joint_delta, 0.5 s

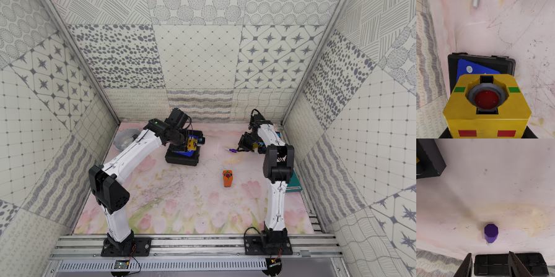R joints 0 133 115 -62 -25 111, 490 -237 58, 14 42 -89, -94 33 1, 41. L joints -33 109 111 -64 -2 66, 394 60 219, 41 -24 -88, -90 9 -44, 52. Camera -106 -40 878, 63 -1 -78, -1 -100 1

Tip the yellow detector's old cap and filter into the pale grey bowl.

R499497497501502501501 L403447383708511353488
